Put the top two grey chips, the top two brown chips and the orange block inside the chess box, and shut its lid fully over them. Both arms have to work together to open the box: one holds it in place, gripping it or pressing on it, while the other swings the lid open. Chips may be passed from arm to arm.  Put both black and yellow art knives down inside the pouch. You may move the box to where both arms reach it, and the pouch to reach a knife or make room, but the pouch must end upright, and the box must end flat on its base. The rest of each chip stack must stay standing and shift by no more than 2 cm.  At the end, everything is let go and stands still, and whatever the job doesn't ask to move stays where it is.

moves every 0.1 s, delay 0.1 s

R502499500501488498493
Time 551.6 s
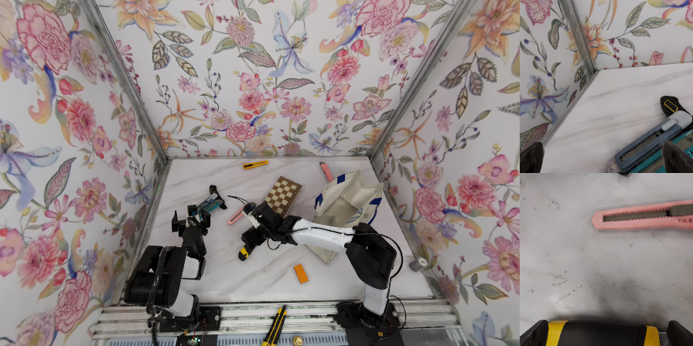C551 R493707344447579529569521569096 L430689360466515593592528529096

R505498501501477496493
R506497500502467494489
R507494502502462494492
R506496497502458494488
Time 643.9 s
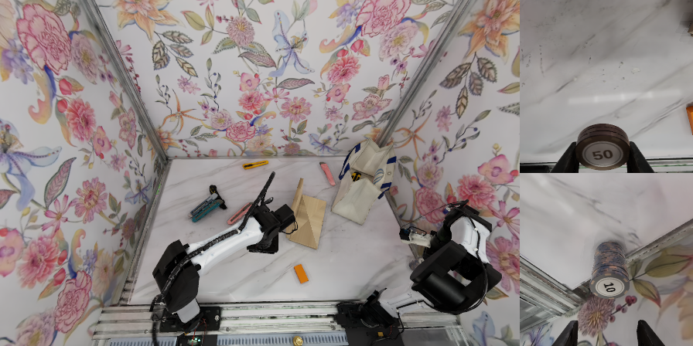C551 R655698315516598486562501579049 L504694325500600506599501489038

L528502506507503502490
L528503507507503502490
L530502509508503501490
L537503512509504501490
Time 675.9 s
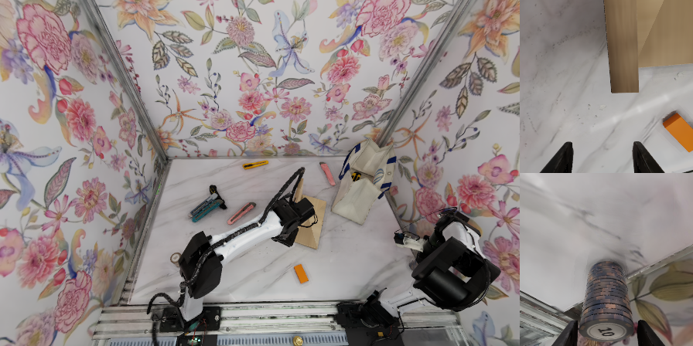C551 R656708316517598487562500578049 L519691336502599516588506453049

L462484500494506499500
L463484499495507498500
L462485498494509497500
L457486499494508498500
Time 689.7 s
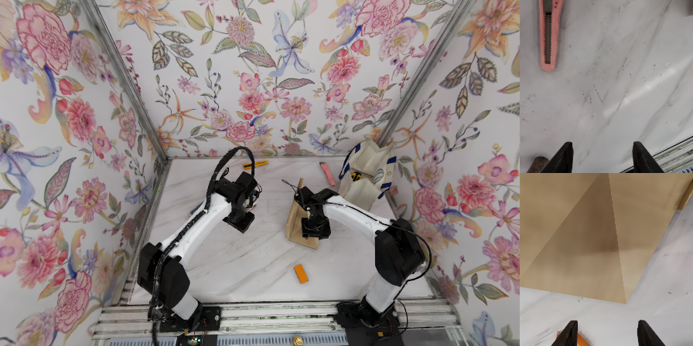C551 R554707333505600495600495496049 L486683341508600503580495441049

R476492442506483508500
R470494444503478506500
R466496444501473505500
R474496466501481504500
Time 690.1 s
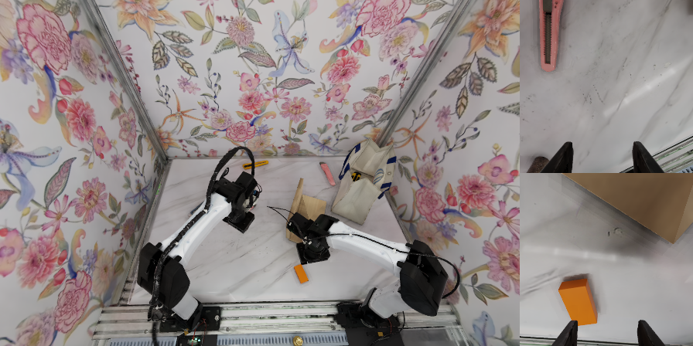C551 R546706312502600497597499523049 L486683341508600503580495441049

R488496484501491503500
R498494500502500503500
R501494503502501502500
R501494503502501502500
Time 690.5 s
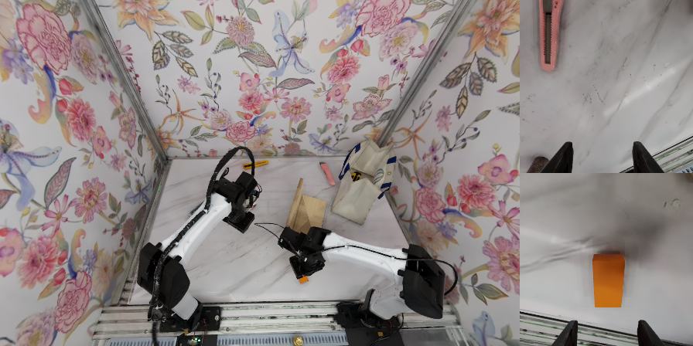C551 R542707307501600496595500531049 L486683341508600503580495441049

R501494503502501502500
R501494503502501502500
R501495503
R501497502
hold
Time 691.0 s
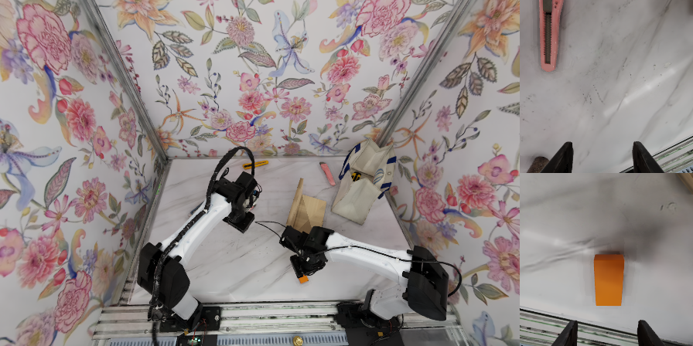C551 R542705307499600498595502531049 L486683341508600503580495441049

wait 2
R501512501
R501522500
R500525500
R497524502
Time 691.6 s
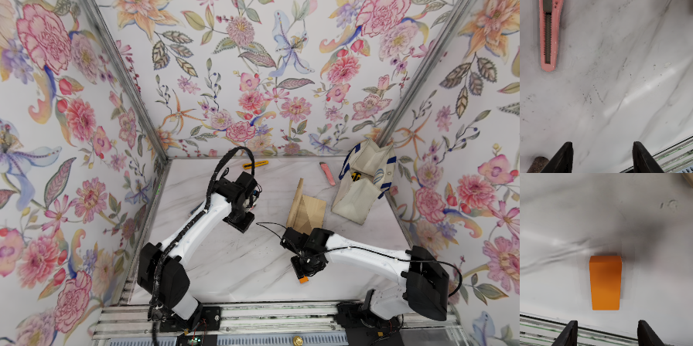C551 R544709307500600497595501531049 L486683341508600503580495441049

R494522504
R495522503
R496520502
R496517502
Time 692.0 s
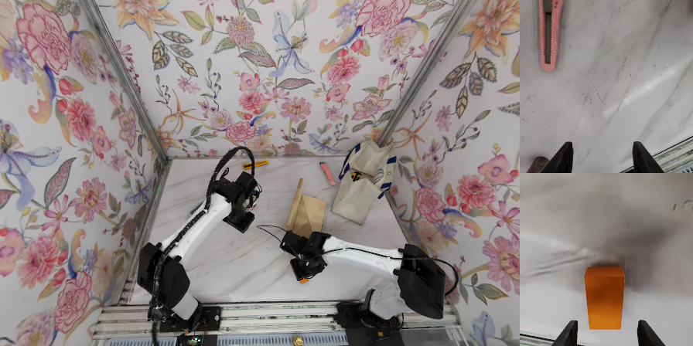C551 R543715307499600498595502531049 L486683341508600503580495441049

R497514502
R497514501
R498514501
R499515500
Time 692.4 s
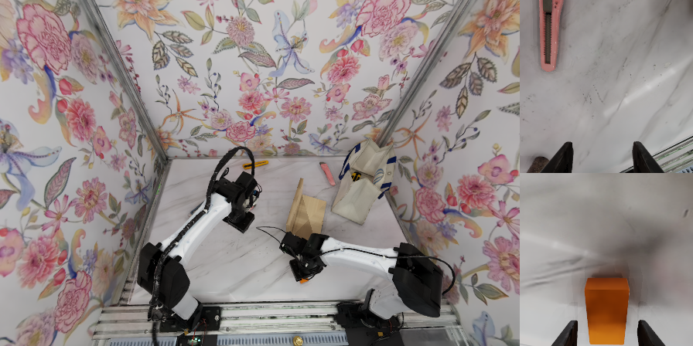C551 R542717308498600499595502531049 L486683341508600503580495441049

R499513500
R499510500
R499507500
R500506500
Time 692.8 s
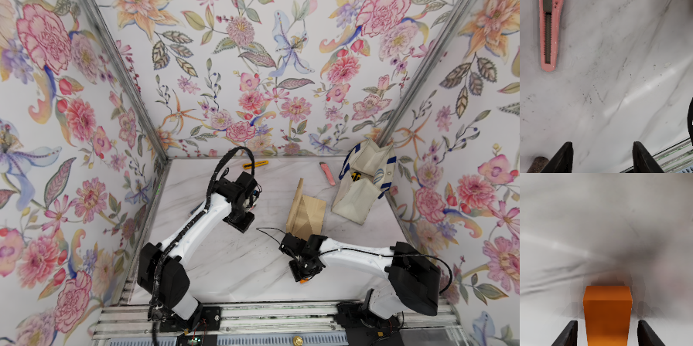C551 R542719308498600499595502531049 L486683341508600503580495441049

R500506499
R501505499
R501504499
hold
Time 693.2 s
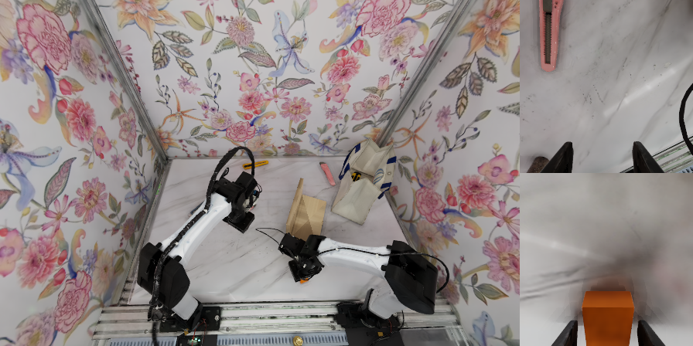C551 R542720308499600498595502531049 L486683341508600503580495441049

hold
hold
hold
R500500500500501500469
R500500500500501500469
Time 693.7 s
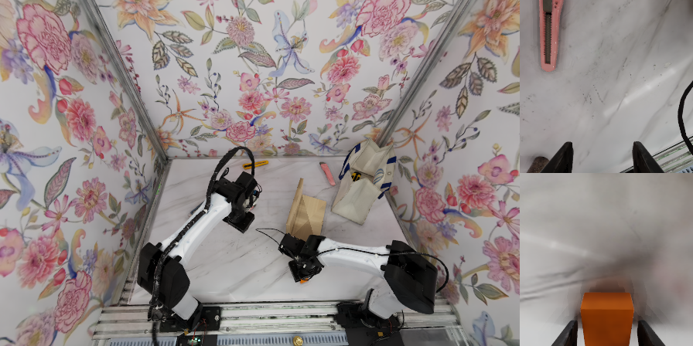C551 R542720308499600498595501531042 L486683341508600503580495441049

R500500500500500500484
R500500500500500500489
R500500500500500500489
R500500500500500500489
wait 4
R500485500
R500470500
R505460508500505500490
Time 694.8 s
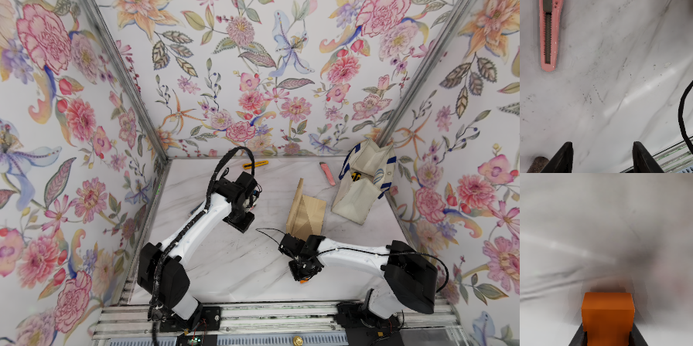C551 R543720307500600498595501530030 L486683341508600503580496441049

R509455518502510501490
R520461534502519501490
R529470544501525499490
R530477552501526497490
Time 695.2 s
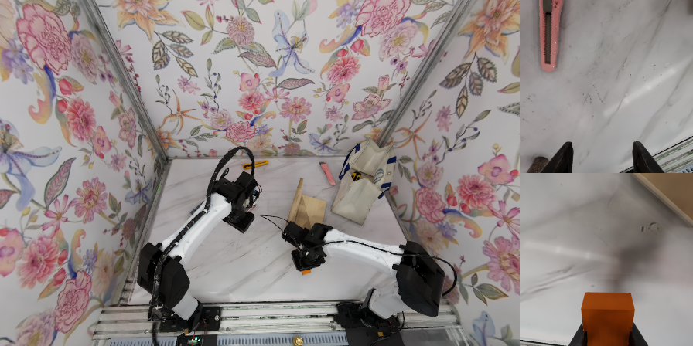C551 R546710315499600499598501518030 L486683341508600503580496441049

R525481556500524496490
R520488558499521495490
R518491559498519496490
R517492560498518497490
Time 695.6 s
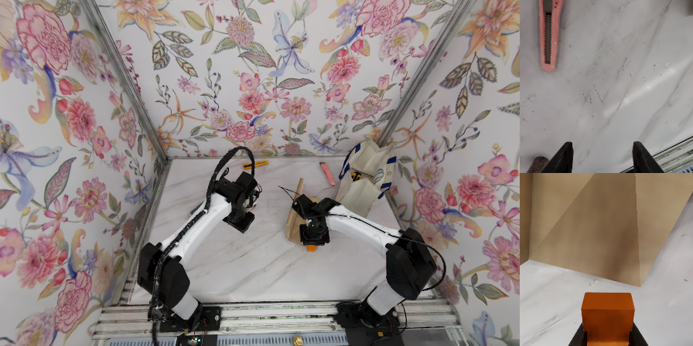C551 R553706335502600499599498490030 L486683341508600503580496441049

R516492560499517499490
R515494560500516502490
R514495559501516505490
R509495537501511505490
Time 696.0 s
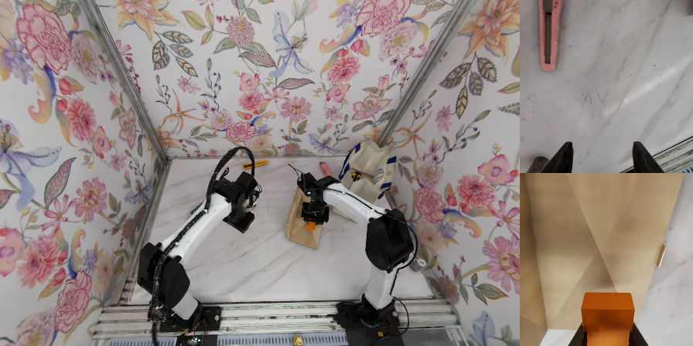C551 R559706359502600499595498468030 L486683341508600503580496441049

R502495517500505504490
R497494500499501503490
R494493499
R494493500
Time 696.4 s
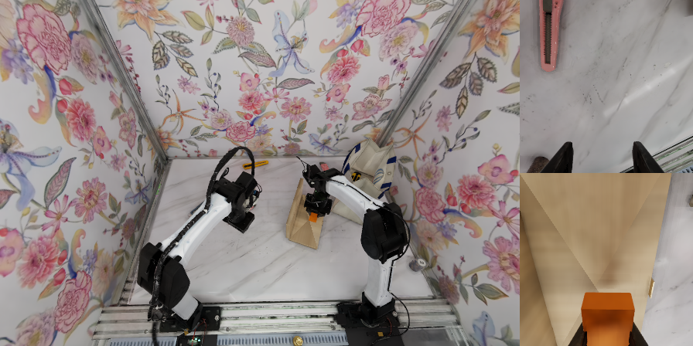C551 R561706363500600500593500463030 L486683341508600503580496441049

R494493500
R495494500
R497497499
R498499499
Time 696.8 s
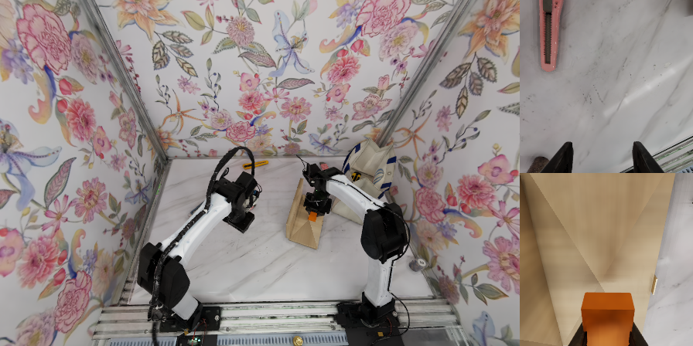C551 R560705363498600499593501463030 L486683341508600503580496441049

hold
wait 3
R500511500
R499520500
R499523499
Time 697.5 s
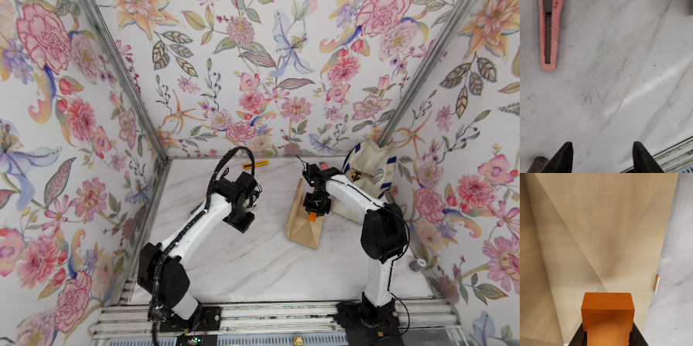C551 R559706363498600499593502464030 L486683341508600503580496441049

R500526498
R499525500500501500490
R500524500
R499523500
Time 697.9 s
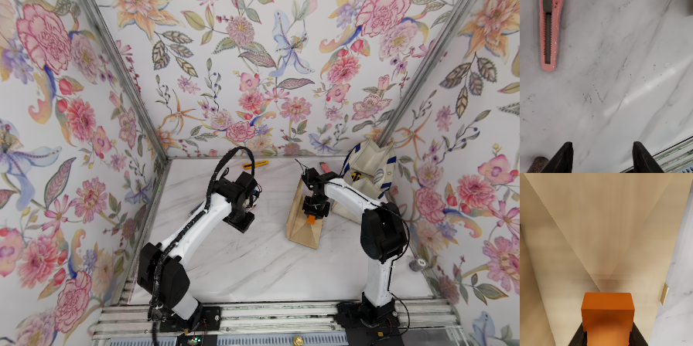C551 R559710363498600499593502463030 L486683341508600503580496441049

R500521499
R500519499
R501518498
R501518498
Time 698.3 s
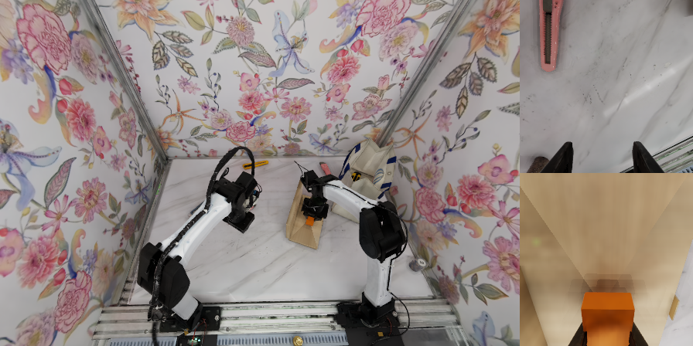C551 R559714363498600500593502463030 L486683341508600503580496441049

R501519497
R501517497
R501514497
R501511497
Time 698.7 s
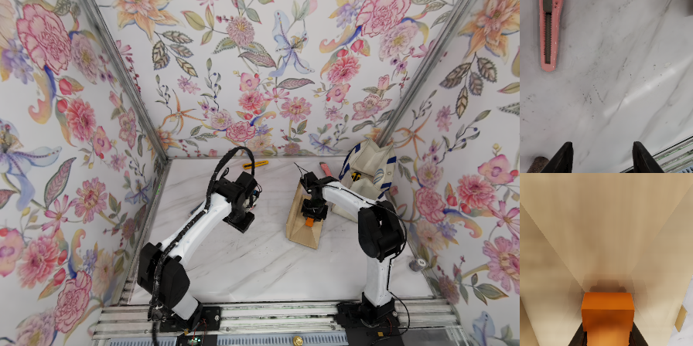C551 R559716363498600500593502463030 L486683341508600503580496441049

R501510497
R502510496
R502510496
R502509497
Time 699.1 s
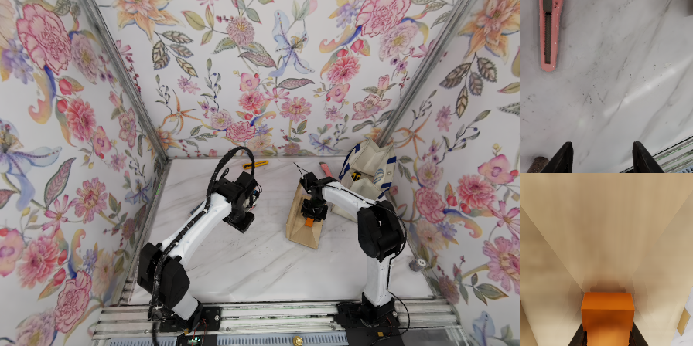C551 R559717363498600500593502463030 L486683341508600503580496441049

R501506498
R500502500
hold
hold
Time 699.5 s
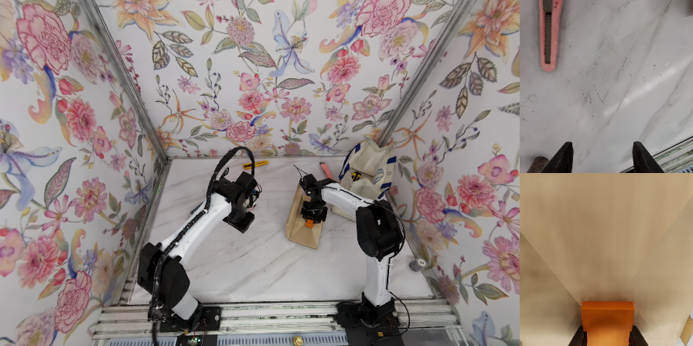C551 R559719362498600499593501463030 L486683341508600503580496441049

hold
R500499500500501500514
R500499500500501500511
R500499500500500500508
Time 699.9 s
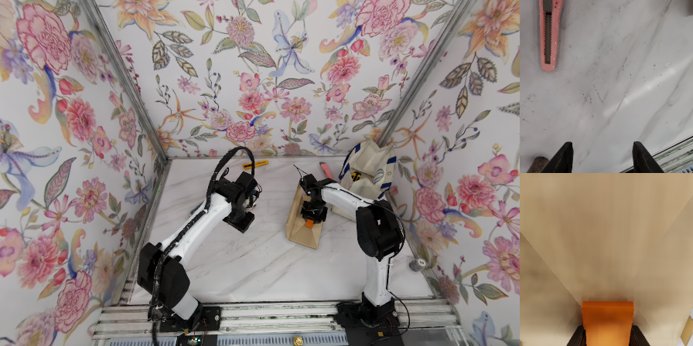C551 R559719362498600499593501463037 L486683341508600503580496441049

hold
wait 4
R500480500
R500461500
R495447498506502505500
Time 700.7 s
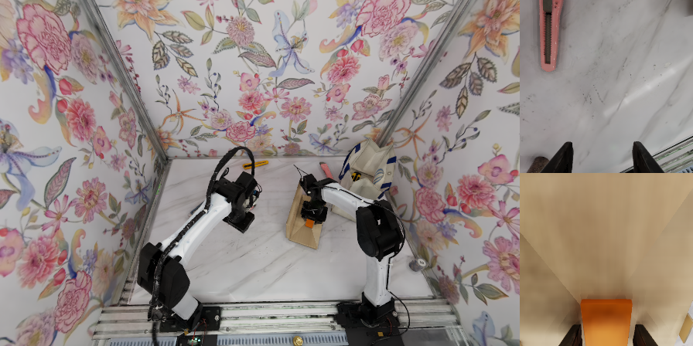C551 R559718362498600498593501462041 L486683341508600503580496441049

R492440494512503510500
R488438486519505517500
R483439484524506523500
R474445490528507527500
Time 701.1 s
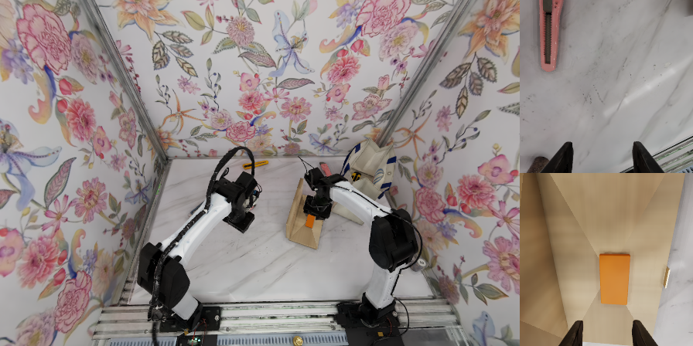C551 R558700358487599511590516461041 L486683341508600503580496441049

R466449498530507530500
R454453509532506532500
R448454516533506533500
R459463519525504525500
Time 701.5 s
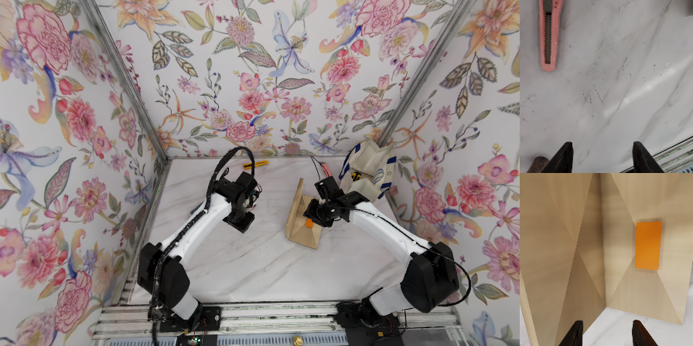C551 R548690353464586535580548464041 L486683341508600503580496441049

R474469520518504518500
R487475519513503511500
R494481513509502507500
R497485509507501505500
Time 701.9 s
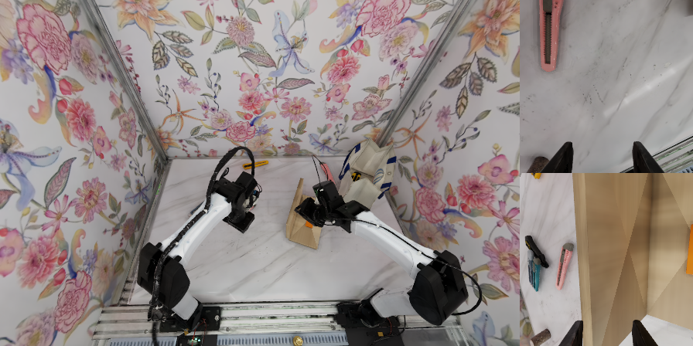C551 R542686355455578544573560468041 L486683341508600503580496441049

R498486507506501505500
R498488505506501504500
R499490503504500503500
R500494502
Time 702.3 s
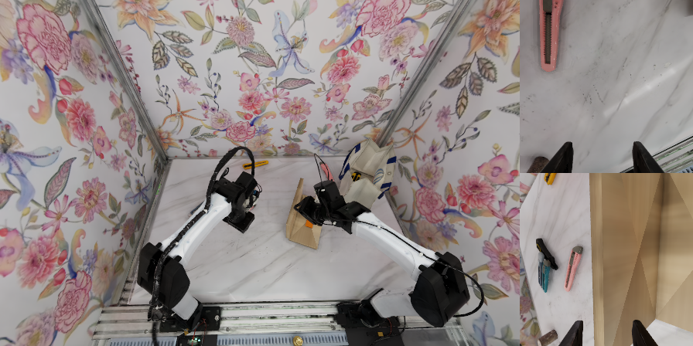C551 R541684357452574548570564470041 L486683341508600503580496441049

R500498502
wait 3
R497508507
R492516513
R487523518
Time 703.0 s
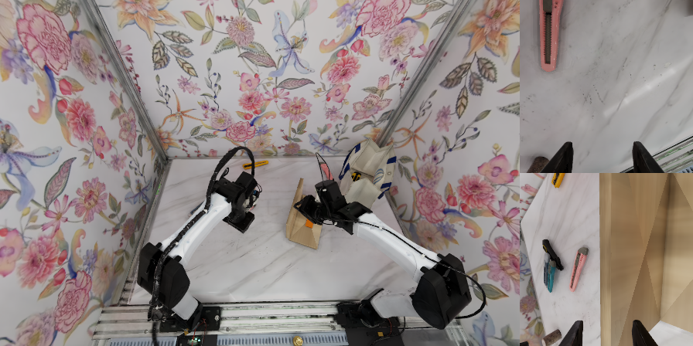C551 R541683357451572549569566471041 L486683341508600503580496441049

R485529521
R493524514
R501518508
R510512501
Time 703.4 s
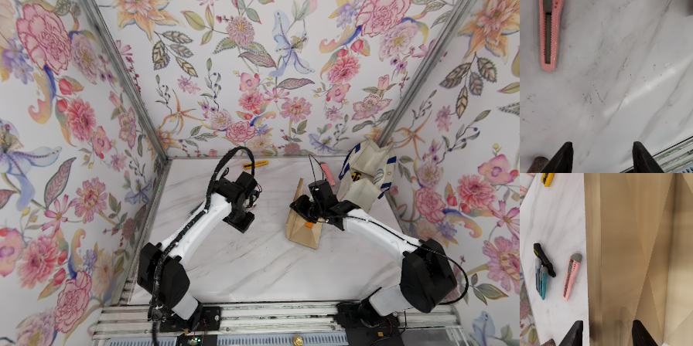C551 R538690362452573548570565470041 L486683341508600503580496441049

R517513496
R521508493
R525509489
R527512488499499497500
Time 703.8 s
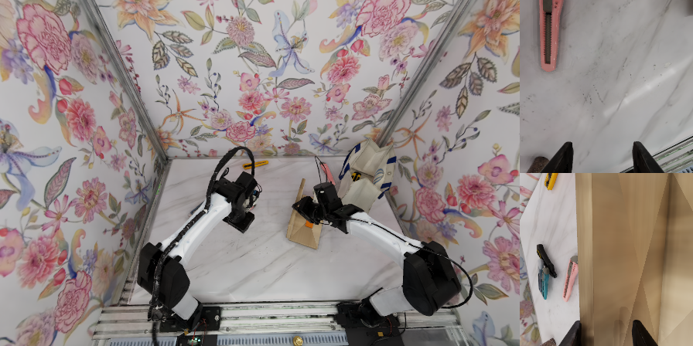C551 R542692362449571549568568472041 L486683341508600503580496441049

R527514486498499496500
R529516485498499497500
R529516484498498497500
R527518484498498498500
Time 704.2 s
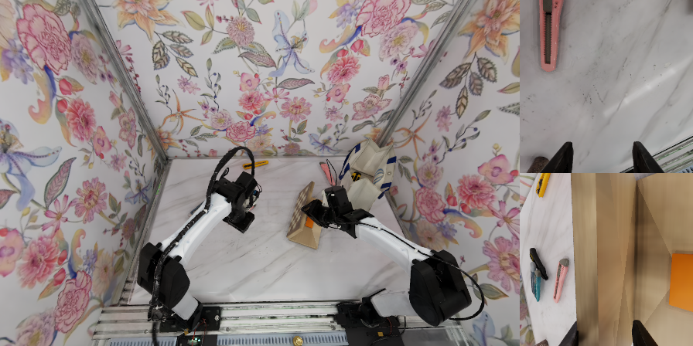C551 R551695360451571550568567471041 L486683341508600503580496441049

R523519485499497498500
R519524486499496499500
R516526489500496499500
R512525492501496500500
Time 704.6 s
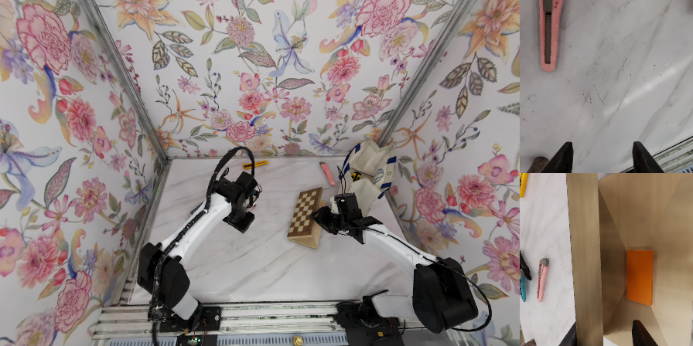C551 R561702356453574549569565468041 L486683341508600503580496441049

R507522495502496500500
R502515498502497501500
R501514500502497500500
R502514499501497500500
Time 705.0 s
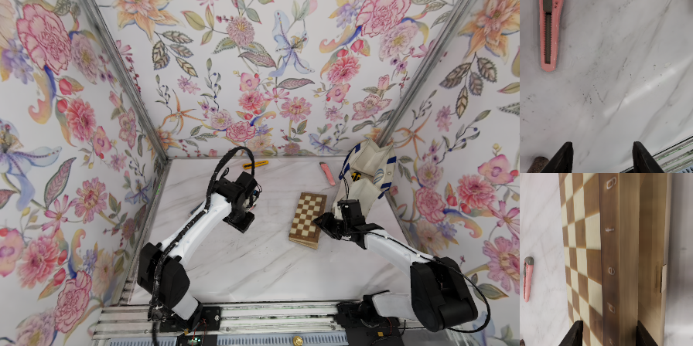C551 R564708354453573549569565469041 L486683341508600503580496441049

R502513499
R504510497
R505507497
R506506496
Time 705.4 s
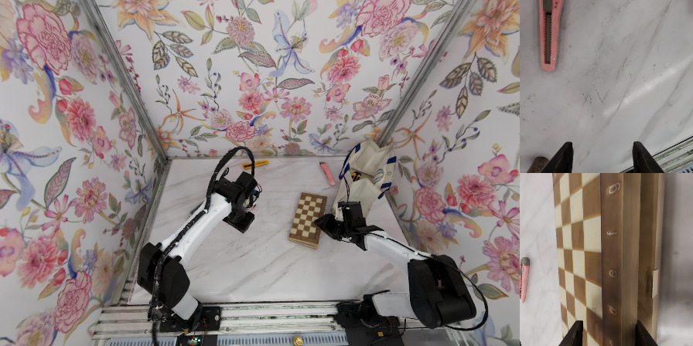C551 R566710354452573549570565470041 L486683341508600503580496441049

R506506495
R505505493
R506505493
R504503493
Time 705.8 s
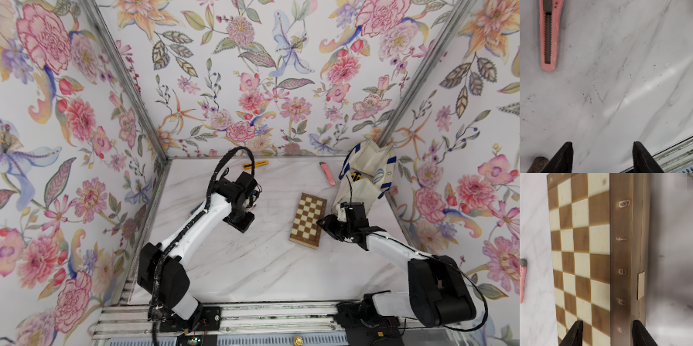C551 R568711353453573549570565470041 L486683341508600503580496441049

R501502494
R498502494
R498503494
R498504494
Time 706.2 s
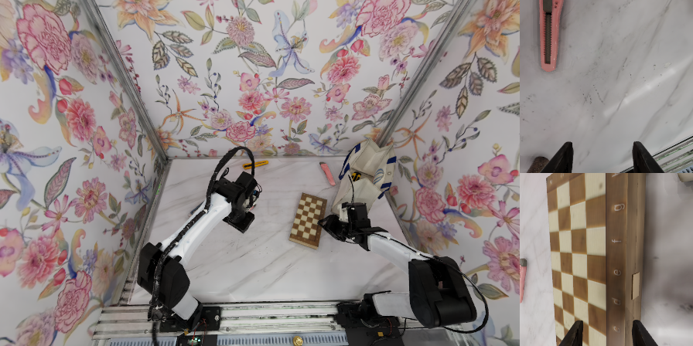C551 R569710353452573550570566471041 L486683341508600503580496441049

R498503494
R499503495
R499502496
R499502497
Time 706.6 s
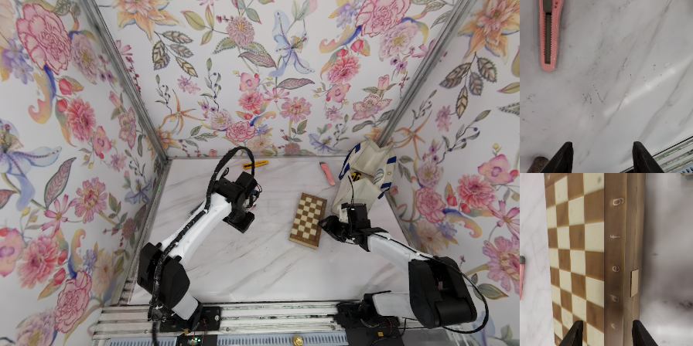C551 R569711352452573549570566472041 L486683341508600503580496441049

R499501498
hold
hold
hold
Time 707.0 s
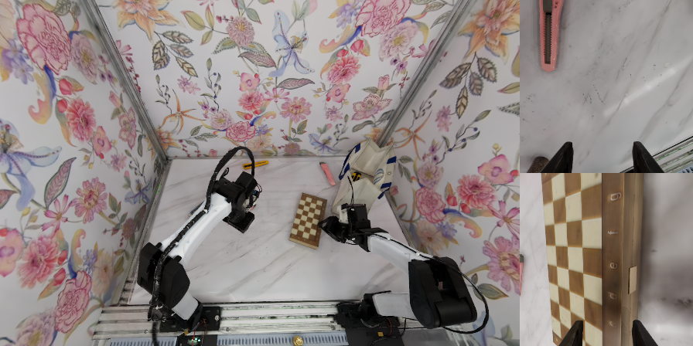C551 R569711352452573548570565471041 L486683341508600503580496441049

hold
R506491495
R511482490
R512472485501500500505
R511469482500500500505
